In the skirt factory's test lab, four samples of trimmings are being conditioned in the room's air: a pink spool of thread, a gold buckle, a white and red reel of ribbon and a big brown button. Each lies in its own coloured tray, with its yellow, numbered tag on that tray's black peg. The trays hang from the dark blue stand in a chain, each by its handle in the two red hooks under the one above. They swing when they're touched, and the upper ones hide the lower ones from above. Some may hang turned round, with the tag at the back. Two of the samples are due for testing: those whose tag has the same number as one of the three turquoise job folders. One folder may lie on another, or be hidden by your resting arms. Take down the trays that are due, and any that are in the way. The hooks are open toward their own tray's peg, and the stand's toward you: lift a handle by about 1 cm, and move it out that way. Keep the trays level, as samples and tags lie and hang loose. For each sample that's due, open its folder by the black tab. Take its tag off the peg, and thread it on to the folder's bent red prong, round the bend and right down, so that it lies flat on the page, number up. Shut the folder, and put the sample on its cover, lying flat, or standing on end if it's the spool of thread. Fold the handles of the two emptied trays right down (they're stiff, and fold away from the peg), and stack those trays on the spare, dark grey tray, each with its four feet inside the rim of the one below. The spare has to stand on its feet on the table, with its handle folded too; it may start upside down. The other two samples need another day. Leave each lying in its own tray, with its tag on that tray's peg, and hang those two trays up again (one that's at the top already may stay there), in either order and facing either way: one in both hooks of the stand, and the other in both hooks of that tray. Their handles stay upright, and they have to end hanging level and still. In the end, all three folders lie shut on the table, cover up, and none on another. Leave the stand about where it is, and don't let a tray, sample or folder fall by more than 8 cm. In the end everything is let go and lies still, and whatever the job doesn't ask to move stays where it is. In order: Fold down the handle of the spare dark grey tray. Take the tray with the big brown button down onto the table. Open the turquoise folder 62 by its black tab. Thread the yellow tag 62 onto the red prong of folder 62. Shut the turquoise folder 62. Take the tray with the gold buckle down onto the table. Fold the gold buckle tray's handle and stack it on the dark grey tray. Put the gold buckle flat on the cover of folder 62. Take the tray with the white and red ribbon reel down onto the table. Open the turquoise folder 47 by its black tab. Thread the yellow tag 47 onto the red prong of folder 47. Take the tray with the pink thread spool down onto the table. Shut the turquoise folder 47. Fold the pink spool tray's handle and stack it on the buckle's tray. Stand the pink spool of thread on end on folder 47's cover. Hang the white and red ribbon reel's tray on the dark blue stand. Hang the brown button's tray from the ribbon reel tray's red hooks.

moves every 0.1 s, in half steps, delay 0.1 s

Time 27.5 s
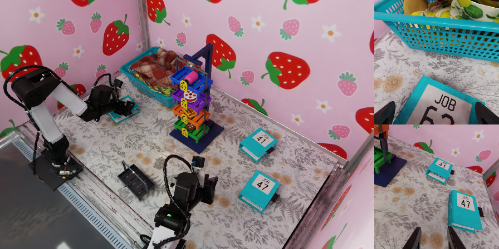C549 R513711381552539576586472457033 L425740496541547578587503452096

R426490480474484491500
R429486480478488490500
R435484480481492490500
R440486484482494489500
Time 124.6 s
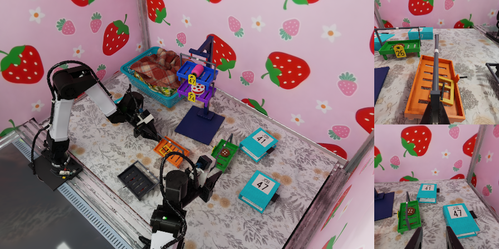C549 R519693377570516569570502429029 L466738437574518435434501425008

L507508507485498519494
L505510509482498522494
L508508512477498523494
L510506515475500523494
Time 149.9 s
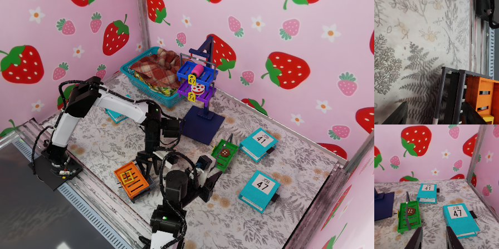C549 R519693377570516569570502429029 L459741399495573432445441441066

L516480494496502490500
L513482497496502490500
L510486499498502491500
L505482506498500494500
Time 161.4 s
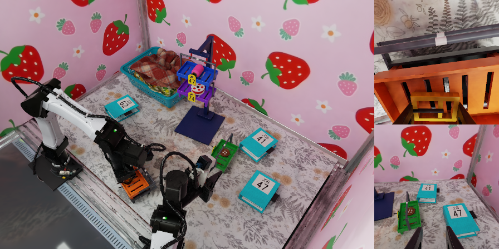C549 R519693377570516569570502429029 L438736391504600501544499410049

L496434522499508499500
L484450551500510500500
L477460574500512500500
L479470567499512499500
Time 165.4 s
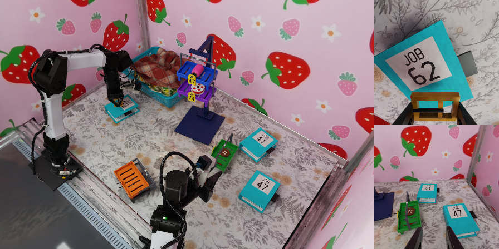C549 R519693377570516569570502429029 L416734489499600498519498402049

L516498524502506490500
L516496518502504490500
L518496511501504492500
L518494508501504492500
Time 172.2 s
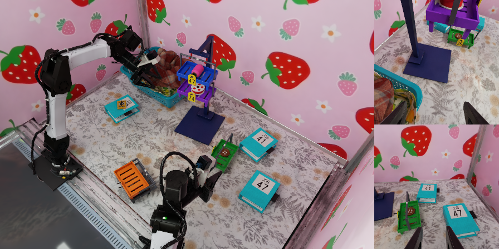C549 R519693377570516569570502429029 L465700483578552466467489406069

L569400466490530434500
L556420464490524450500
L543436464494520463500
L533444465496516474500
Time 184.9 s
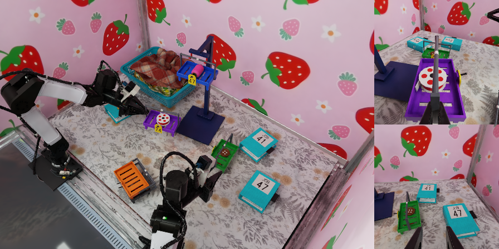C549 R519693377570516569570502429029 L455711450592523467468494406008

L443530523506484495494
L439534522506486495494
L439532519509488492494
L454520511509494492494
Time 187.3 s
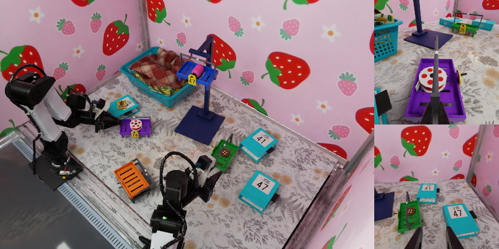C549 R519693377570516569570502429029 L423738460597523499499499400008

L496508490
L496508490
L496506490
L496506490
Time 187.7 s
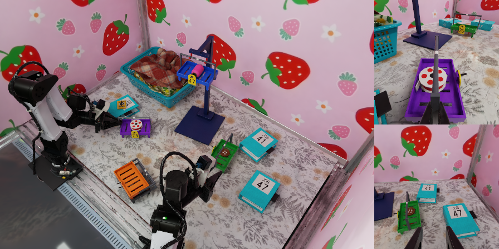C549 R519693377570516569570502429029 L423739460598521498498500400008

L496506490
L498506491
L498506491
L499504493
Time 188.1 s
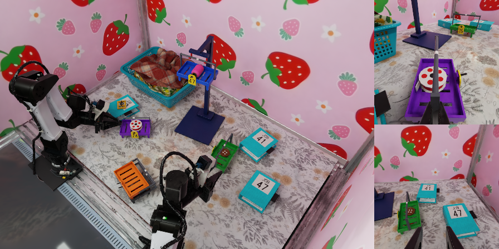C549 R519693377570516569570502429029 L423739460598521497498499400008

L499504496
L499504496
L500504497
L499504499
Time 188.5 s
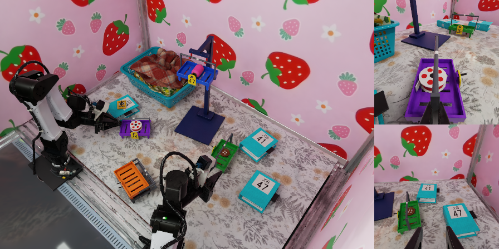C549 R519693377570516569570502429029 L423739459598520497497499400008

L499504499
L499504499
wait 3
L500504500497498503539
L500504500497498503539
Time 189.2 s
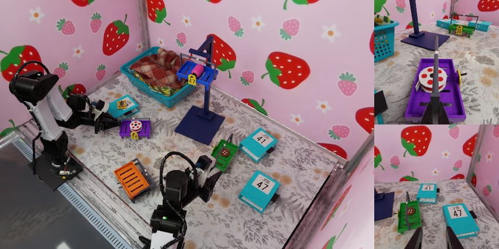C549 R519693377570516569570502429029 L423739459598520496496498400013

L500502500500498503526
L501498504
L502496506
L502494509506498500500
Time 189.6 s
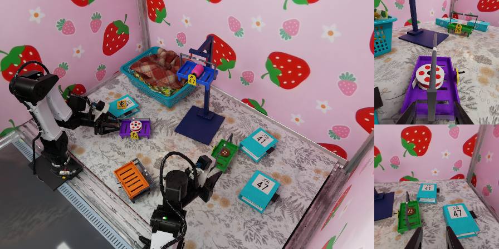C549 R519693377570516569570502429029 L422740458598521496497495400045

L501496507
L501496507
L497490505
L493482504
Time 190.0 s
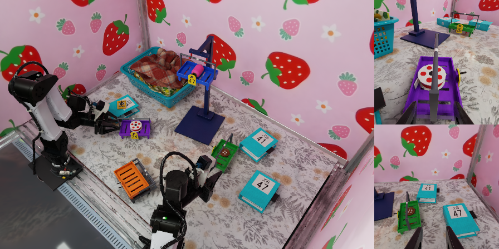C549 R519693377570516569570502429029 L422740459598522497497497400045

L489476502
L484476503
L484478500
L486478493493504498500
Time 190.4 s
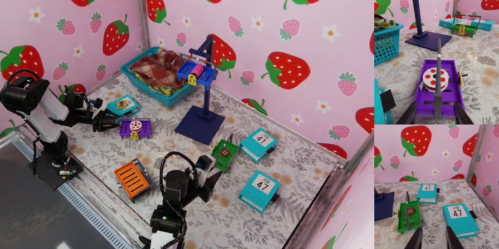C549 R519693377570516569570502429029 L420735460597523500500501400045

L488474489490506498500
L488472489490506498500
L489466491492506497500
L491466490492506497500
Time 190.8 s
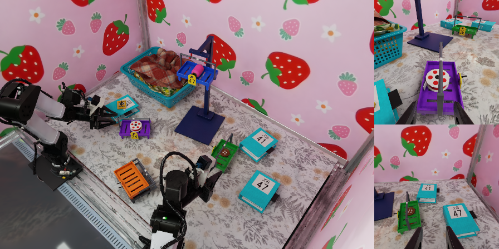C549 R519693377570516569570502429029 L418731461597523501500502400045

L510448491491502508500
L530428498492498518500
L552426505495490531500
L560446511490478541500
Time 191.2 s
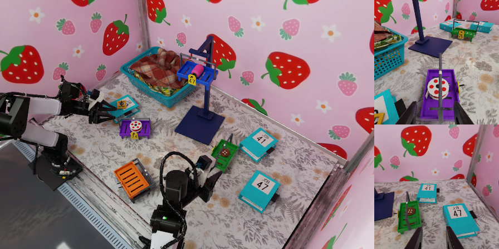C549 R519693377570516569570502429029 L423719460596528500497508400045

L564478518486464544500
L562494528490454543500
L566496538499444538500
L571494547508438530500
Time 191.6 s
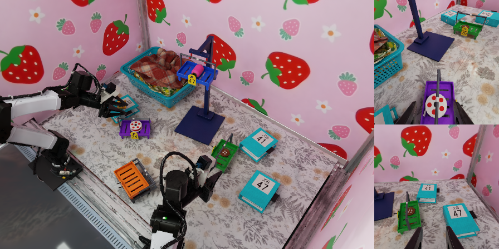C549 R519693377570516569570502429029 L434715458589545505502507400045

L575492554514434519500
L577486560521430511500
L553474560518442500500
L560462559523444487500
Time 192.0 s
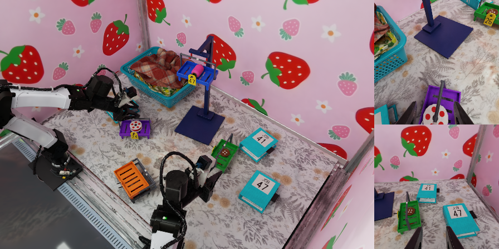C549 R519693377570516569570502429029 L447720458575560527522515404045

L570458558524444479500
L564460545521454479500
L574460539520456471500
L578454543522452464500
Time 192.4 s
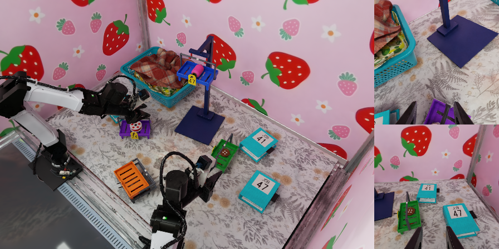C549 R519693377570516569570502429029 L455722461570557543537523410045

L570454540519458467500
L576458532518460463500
L579458535517456456500
L571460528515464460500
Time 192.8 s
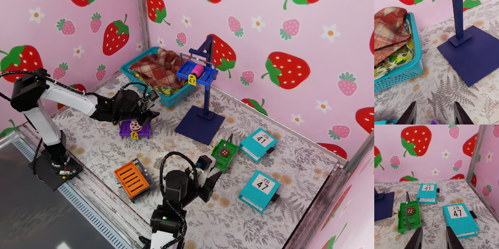C549 R519693377570516569570502429029 L466723464564546561555527421045

L574470526513464457500
L575470527513462454500
L574470523511466455500
L574482517510468457500
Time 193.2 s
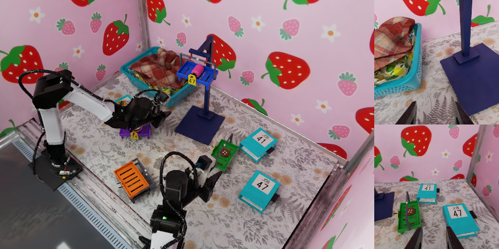C549 R519693377570516569570502429029 L479726466561536571567525430045

L573484519508468455500
L578488519507468454500
L577500515505472458500
L573508513504474459500
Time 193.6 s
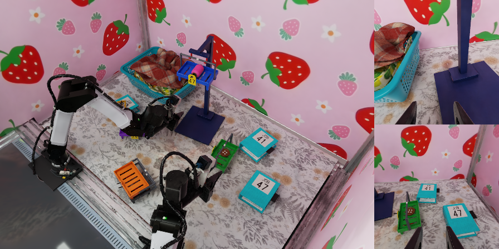C549 R519693377570516569570502429029 L489728467557526578577518438045

L576512513504476462500
L574522512502480466500
L566526508502482472500
L556524506501486477500
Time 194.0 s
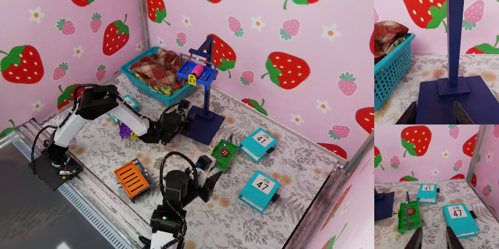C549 R519693377570516569570502429029 L504735469552516584584508446045

L545520503500488482500
L528510502500492484500
L519506510499492487500
L517506517499494490500
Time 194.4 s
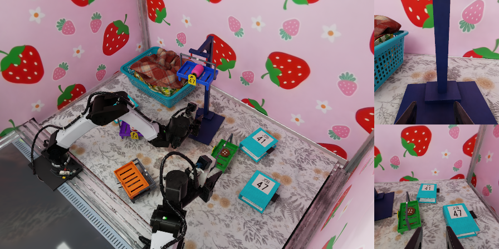C549 R519693377570516569570502429029 L509737470550514585586505449045

L519508521501494492500
L517510519499496493500
L514514519499496496500
L513512523
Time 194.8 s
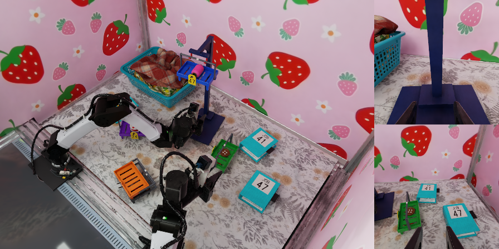C549 R519693377570516569570502429029 L512737470550512585586503449045

L513514526
L511518525
L509518519
L506516513
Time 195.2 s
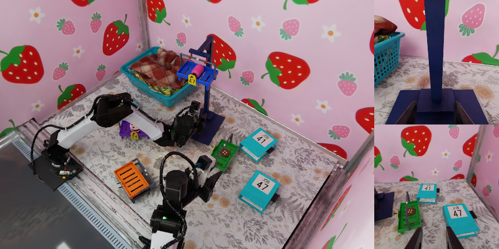C549 R519693377570516569570502429029 L514738473550512586587502450045

L505514509
L505512509
L505512509
L502510509
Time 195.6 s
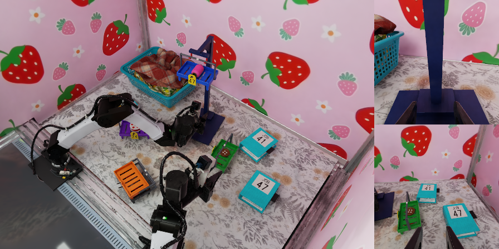C549 R519693377570516569570502429029 L515738473550512586586502450045

L500508506
hold
hold
hold
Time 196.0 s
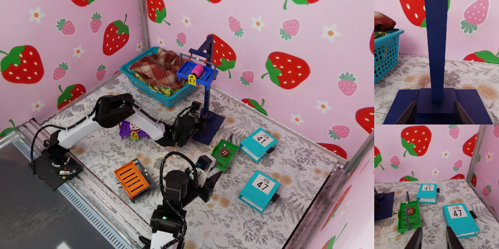C549 R519693377570516569570502429029 L515740474549512586587502450045

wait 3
L508500512
L516500524
L518502532
L515504535
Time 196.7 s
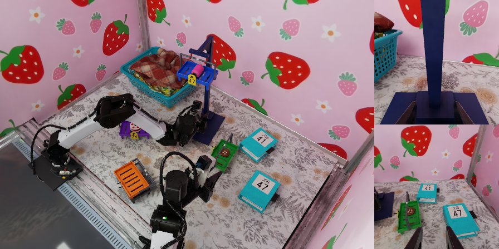C549 R519693377570516569570502429029 L517739476549512586587500450045

L511506528
L508506515
L508504509
L508504509
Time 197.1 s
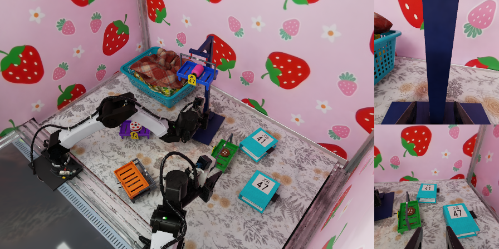C549 R519693377570516569570502429029 L518740481549512586587499451045

L509502516
L509502519
L506504519
L505504512
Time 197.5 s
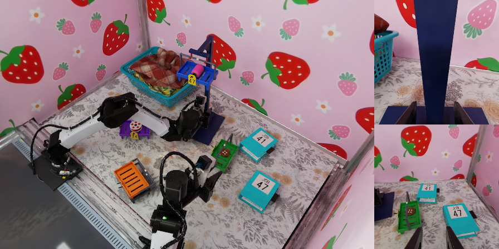C549 R519693377570516569570502429029 L520740483549512586587499451045

L501504504
hold
hold
L500502500503500503460
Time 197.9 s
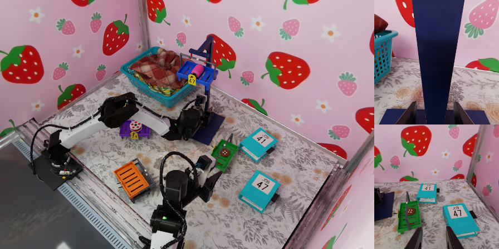C549 R519693377570516569570502429029 L520740484549512586587499451045

L500500500503500503460
L500500500503500503478
L499500501503498503484
L500500500501498501483
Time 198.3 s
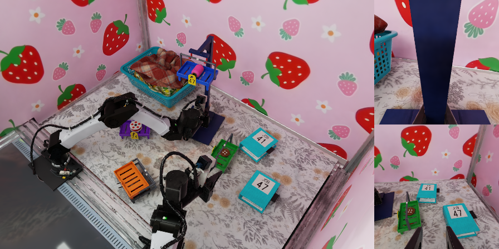C549 R519693377570516569570502429029 L520740484549512586587500451018

L500500500501498501483
L499500493501502501490
L498500489501506501490
L497500481501510501490
L496500474501512501490
L495500470500514503490
L492500470498514504490
L492500467498514504490
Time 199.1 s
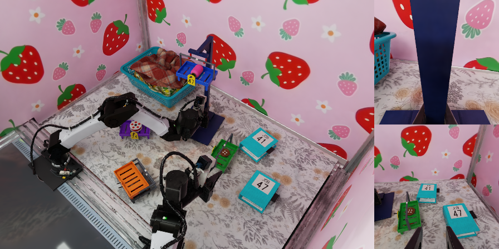C549 R519693377570516569570502429029 L520740483553510584585500447018

L492500461498516504490
L494500460498516504490
L496498456498516504490
L497498454498518504490
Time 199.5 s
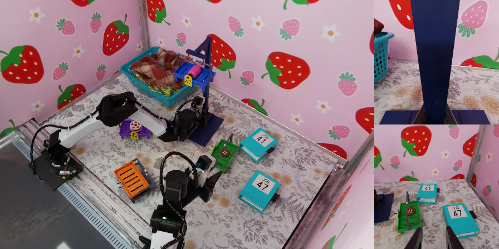C549 R519693377570516569570502429029 L518740481556510582583500444018

L499498450498518504490
L500498452498516504490
L500498449497516505490
L502498445497518505490
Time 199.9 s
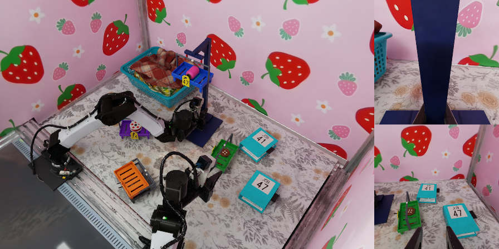C549 R519693377570516569570502429029 L518740480559510580581500441018

L503498446497518505490
L504498451497516505490
L506498452498514504490
L506498452498514504490
